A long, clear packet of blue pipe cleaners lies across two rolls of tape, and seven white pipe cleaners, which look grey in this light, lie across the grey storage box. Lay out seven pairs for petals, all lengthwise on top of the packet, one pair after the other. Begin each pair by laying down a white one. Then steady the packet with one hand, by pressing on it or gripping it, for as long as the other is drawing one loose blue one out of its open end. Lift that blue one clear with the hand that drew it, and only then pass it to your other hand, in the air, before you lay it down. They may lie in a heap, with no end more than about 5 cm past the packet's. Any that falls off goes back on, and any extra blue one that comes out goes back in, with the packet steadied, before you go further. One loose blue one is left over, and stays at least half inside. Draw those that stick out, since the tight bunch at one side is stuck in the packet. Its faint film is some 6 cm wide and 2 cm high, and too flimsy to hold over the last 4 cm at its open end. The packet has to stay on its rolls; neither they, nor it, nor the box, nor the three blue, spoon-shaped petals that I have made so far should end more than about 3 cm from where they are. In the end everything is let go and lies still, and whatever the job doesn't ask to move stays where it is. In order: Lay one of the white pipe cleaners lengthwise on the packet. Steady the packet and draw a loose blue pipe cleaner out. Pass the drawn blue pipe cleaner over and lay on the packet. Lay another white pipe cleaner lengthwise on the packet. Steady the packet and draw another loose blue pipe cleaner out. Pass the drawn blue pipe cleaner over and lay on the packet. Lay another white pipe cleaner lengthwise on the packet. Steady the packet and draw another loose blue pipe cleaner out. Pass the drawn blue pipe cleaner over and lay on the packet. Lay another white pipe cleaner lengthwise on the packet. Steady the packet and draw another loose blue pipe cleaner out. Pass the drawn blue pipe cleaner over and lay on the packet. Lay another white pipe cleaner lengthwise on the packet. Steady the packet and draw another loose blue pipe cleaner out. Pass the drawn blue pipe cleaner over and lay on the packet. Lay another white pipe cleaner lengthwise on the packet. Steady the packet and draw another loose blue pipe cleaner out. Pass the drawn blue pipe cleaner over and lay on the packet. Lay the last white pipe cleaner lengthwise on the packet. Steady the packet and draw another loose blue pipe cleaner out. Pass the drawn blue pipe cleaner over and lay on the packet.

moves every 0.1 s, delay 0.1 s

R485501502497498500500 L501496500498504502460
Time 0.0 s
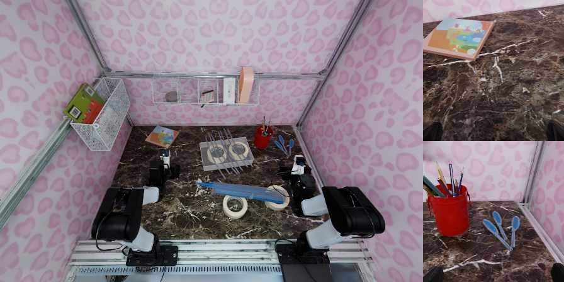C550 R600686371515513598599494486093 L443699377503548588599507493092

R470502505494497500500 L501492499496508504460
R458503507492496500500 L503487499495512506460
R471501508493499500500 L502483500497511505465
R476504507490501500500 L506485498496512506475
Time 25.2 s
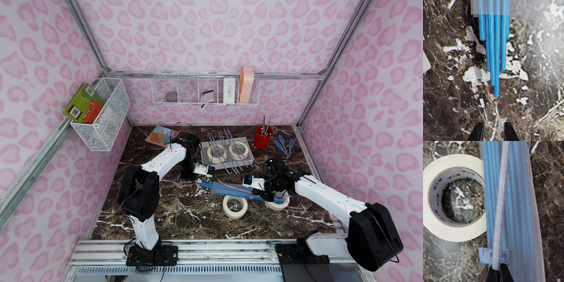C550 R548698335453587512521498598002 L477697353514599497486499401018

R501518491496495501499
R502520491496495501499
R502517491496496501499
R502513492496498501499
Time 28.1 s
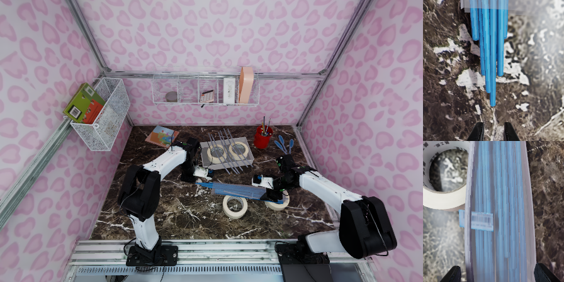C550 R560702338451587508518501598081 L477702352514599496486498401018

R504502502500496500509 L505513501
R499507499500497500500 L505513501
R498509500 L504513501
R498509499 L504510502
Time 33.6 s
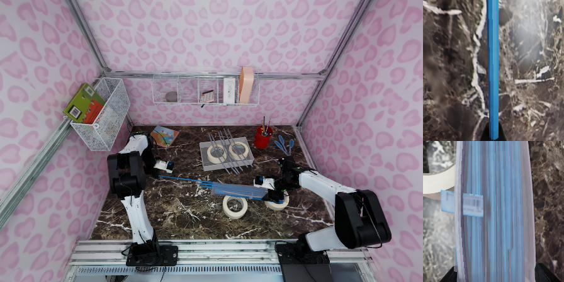C550 R562707339451587508515500599063 L424708361511596476490477403001

L467500495493503497500
L482488492495503496500
L494478490497503496500
L506469497500504496500
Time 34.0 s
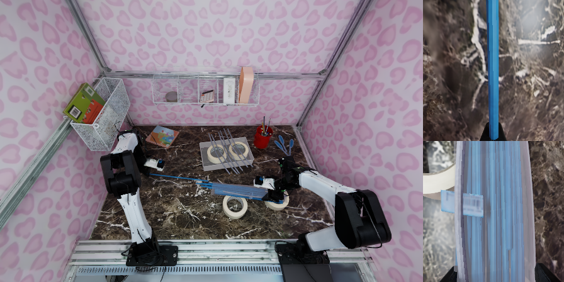C550 R562707339451587508515500599063 L416706362512596476490478403001

L512460506504504497500
L521457515507503497500
L531459518507503496500
L527473508502502495500
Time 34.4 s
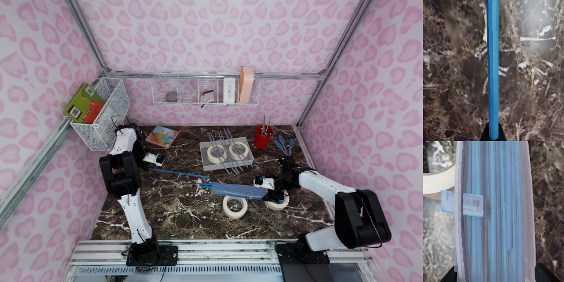C550 R562707339451587508515500599063 L418697367510598483487484402001

L517485499499500495500
L506494492496499496500
L503496492496499497500
L502496493497499497500
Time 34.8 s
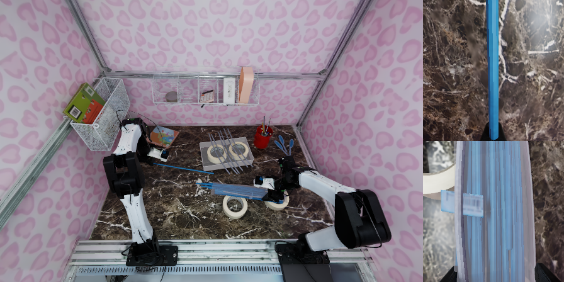C550 R562707339451587507515500599063 L424692370511598486484487402001

L502496494497499497500
L501497496498499497500
L500498498
hold
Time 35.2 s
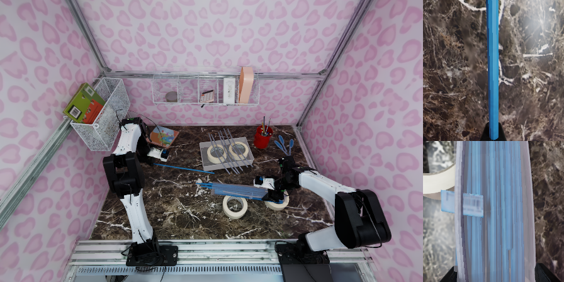C550 R562707339451587507515500599063 L424691368513598484485486402001

hold
hold
L500502501
L500502501
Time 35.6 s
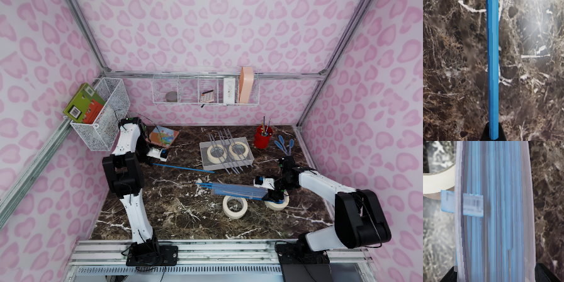C550 R562707339451587507515500599063 L424691368514598484485486402001

L500502501
L500502500
L500502500
L500502500
R500500500500500500527 L500502500
R500500500500500500527 L500502500
R500499501500500500516 L500502500
R500498502 L500502500
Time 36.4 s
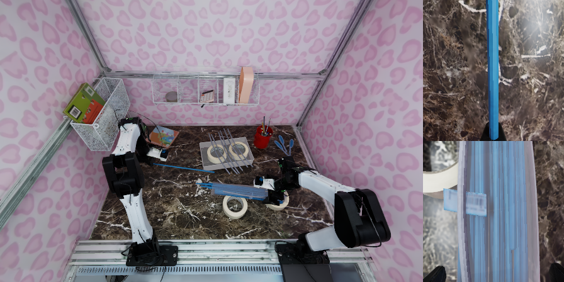C550 R562708338451587506515501599089 L424691368514598484485486402001

R500498503 L500502500
R499498503 L500502500
R499491503 L507502502502500500500
R500484503 L513502504505499500500
R500472503 L526501501506497500500
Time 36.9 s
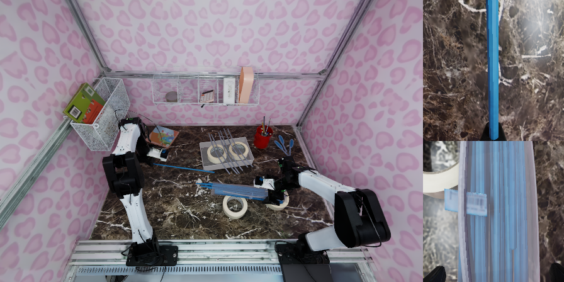C550 R562707339451587506515501599089 L424693368515597483486485402001

R500462501 L538496501508497500500
R501464504 L547487501511497500500
R503471506 L549484502512496500500
R504480507 L547485501510495499500
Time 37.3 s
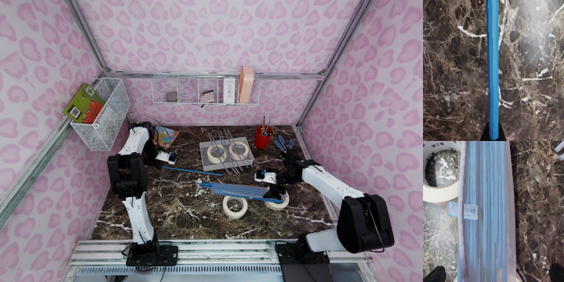C550 R561695342451587509515498599089 L437694366514598485486487402001

R503489503 L532489503508495499500
R504495508 L532491501507496499500
R505498513 L535491499507496499500
R506497521 L543489496508497499500
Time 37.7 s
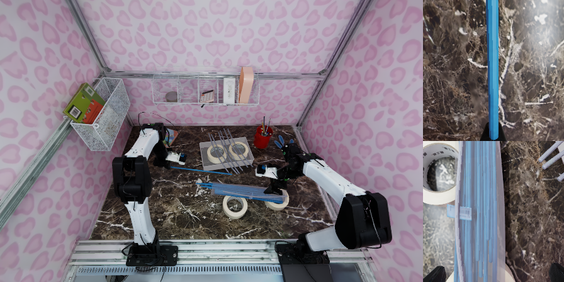C550 R562692345451587507515500599089 L448695365515598488488490401001

R504498516 L535487499508497499500
R502499507 L534487499508497499500
L535489499507496499500
L542490496507496499500
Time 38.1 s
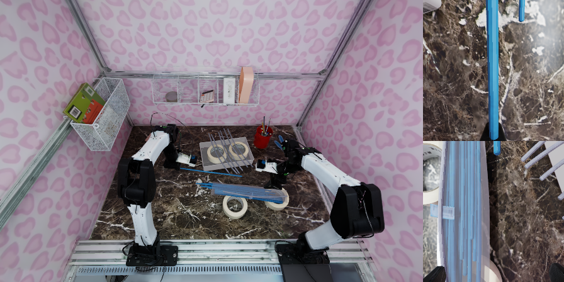C550 R563692350451587507515500599089 L458694364514599491487492401001

L534490497507497499500
L533489497506497499500
L534488498506497499500
L541488496506497499500
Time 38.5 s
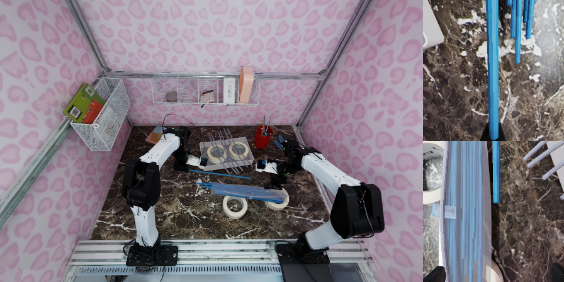C550 R563692349451587506514501599089 L470694361514599492488493401001

L533488499506498498500
L534488500506497498500
L536488502506496498500
L543489502506497499500
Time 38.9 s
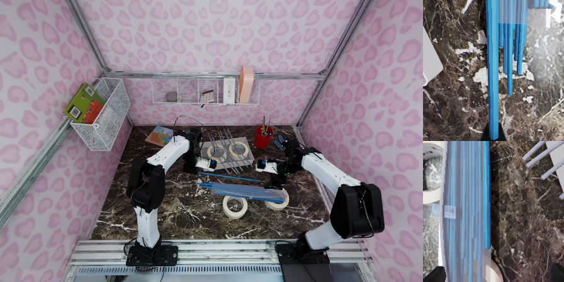C550 R563692349451587507515501599089 L480694358514599492487493401001

L550492499505498499500
L549496498503498500500
L542498498502497500500
L529497500502496501500
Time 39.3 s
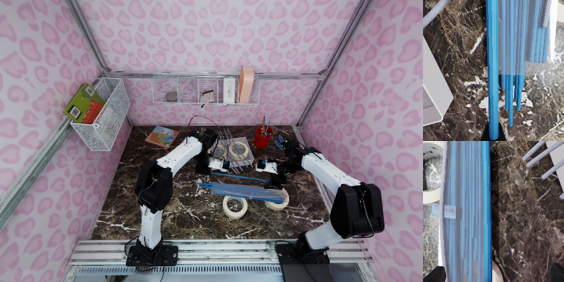C550 R563692349451587507515501599089 L495692357515599494486496401001

R500500500500500500460 L524496500503497500500
R500500500500500500460 L521496501503498500500
R500500500500500500474 L522496502504499500500
R500500500500500500494 L521496502504500500500
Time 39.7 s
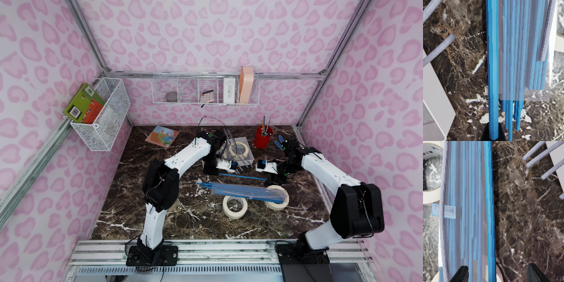C550 R563692349451587507515501599047 L504692356515599494487496401001

L518496501503500500500
L514496502503500500500
L512496503503500500500
L512497502503500500500
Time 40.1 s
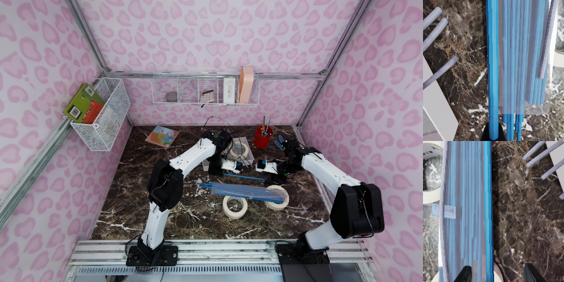C550 R563692349451587507515501599045 L509692355515599494486496401001

L513497502503500500500
L513496502504500500500
L510496502504500500500
L507496503504500500500
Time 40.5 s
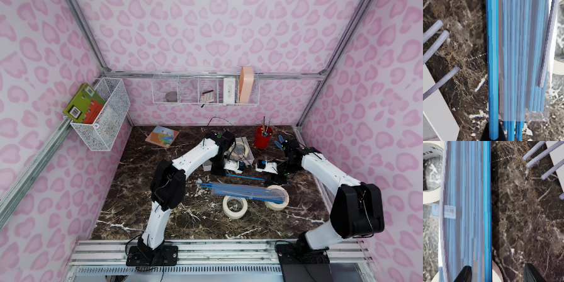C550 R563692349451587507515501599045 L511692355515599494485496401001

L505496504503499500500
L504496504503499500500
L504496504503499500500
L504497503503500500500
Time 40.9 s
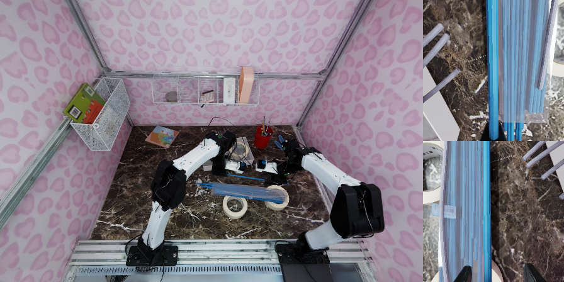C550 R563692349451587507515501599045 L512692355515599494485496401001

L504497503503500500500
L503498502
L502498502
L501499503
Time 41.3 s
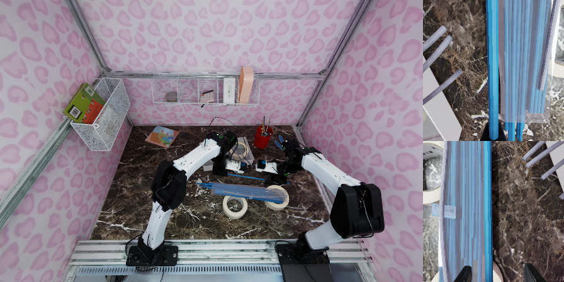C550 R563692349451587507515501599045 L512692355514599496485498401001

L501499503
L501499502
hold
hold
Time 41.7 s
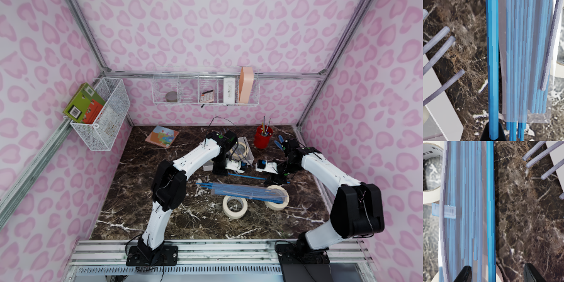C550 R563692349451587507515501599045 L512692356514599497485499401001

hold
R500500498
R499500495
R499500495
R499500495
R499500495500500500460
R499500495500500500460
R500500495500500500478
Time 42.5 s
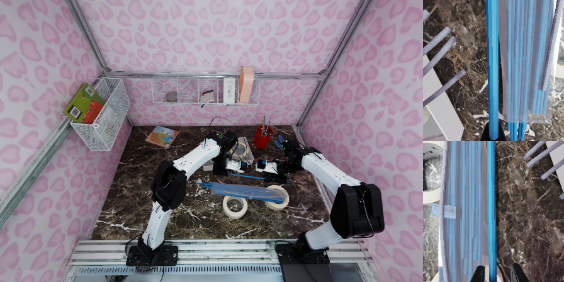C550 R563692349451587506514501599003 L513692356515599497486499401001

R500500497
hold
hold
hold
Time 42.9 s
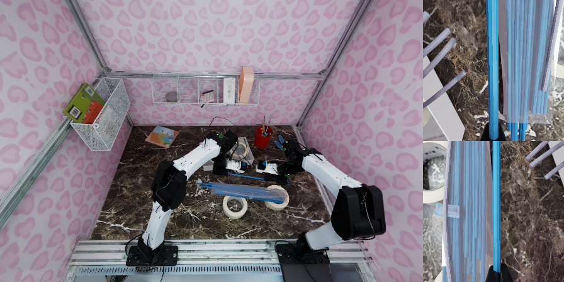C550 R563692348451587507514501599002 L513691356515599497485499401001

L500500499500499500518
L500500499500499500518
L500500499500499500513
L499500500
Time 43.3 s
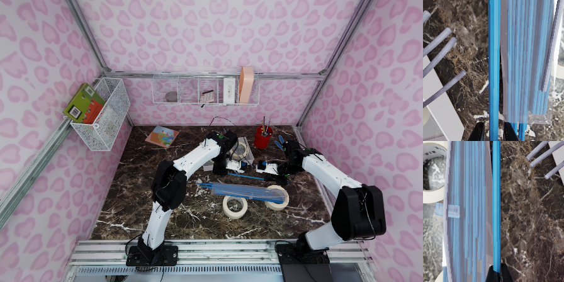C550 R563692348451587507515501599002 L513691356515599497486499401017

hold
hold
R500503499 L485501501
R500505497 L470502502
R500507496 L458501501
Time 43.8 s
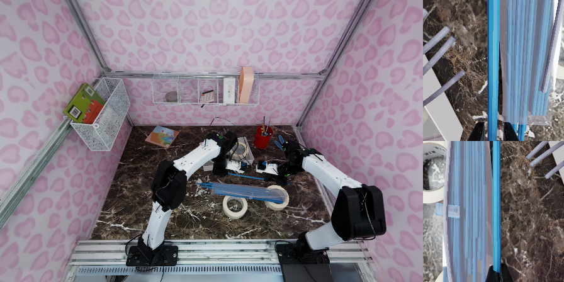C550 R563692347451587506515501599002 L510694355513599495486497401018

R500505498 L466492505502502498500
R499506498 L470490503504503497500
R499508497 L470494498504504497500
R498510496 L462501492502504498500
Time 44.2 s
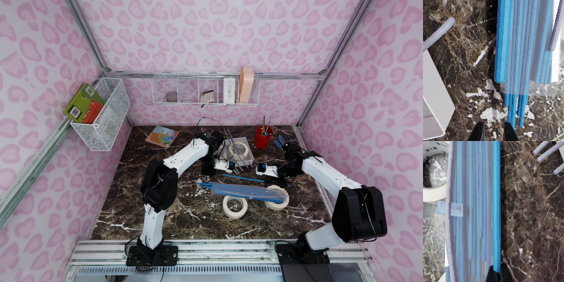C550 R563694346451587506515502599002 L498695356513599495489497401018

R498508498 L471498496502504498500
R498507500 L473498499503503497500
R498507500 L477498497503504497500
R498507499 L476500493502504497500
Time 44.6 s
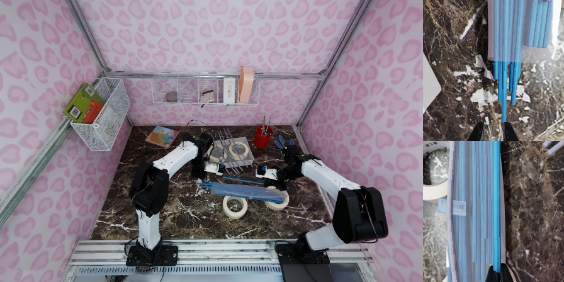C550 R563697344451587506516502599002 L487696354512599495488497401018

R498506500 L479498495502503497500
R498505501 L484497497503503497500
R498504501 L488497497502503497500
R498504500 L492497497502503498500
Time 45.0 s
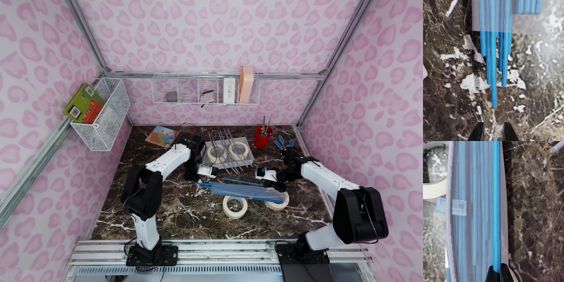C550 R563699344451587507516501599003 L480698352512599496488497401018

R499505500 L495496498502503498500
R499507501 L498496498502503498500
R499508501 L499495498501502498500
R499510501 L499494499501502498500
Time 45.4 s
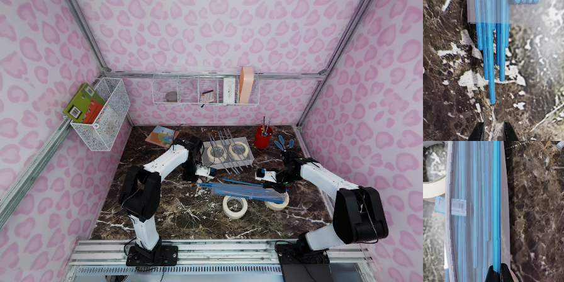C550 R563701344451587507516501599003 L479698352513599496487498401018

R499509501 L499494498
R499507501 L499494498
R499505501 L500495498
R499505501 L500497498
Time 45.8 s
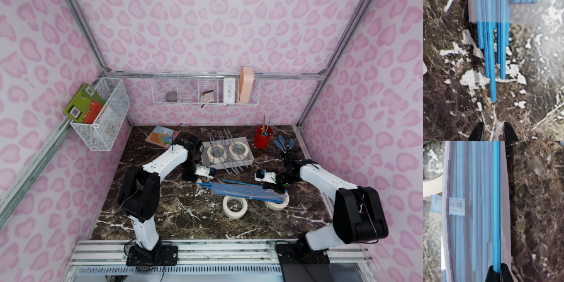C550 R563702344451587508516500599003 L479697352514599497486499401018

R499505500 L500500497
R499505500 L499501498
R500504499 L499501498
R500502499
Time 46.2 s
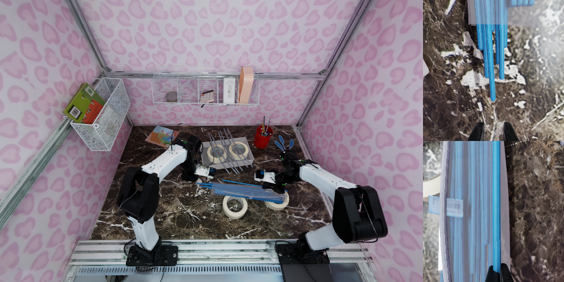C550 R562703344451587507515500599003 L479697352514599497485499401018

hold
hold
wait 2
R501501500500500500514
R501501500500500500511
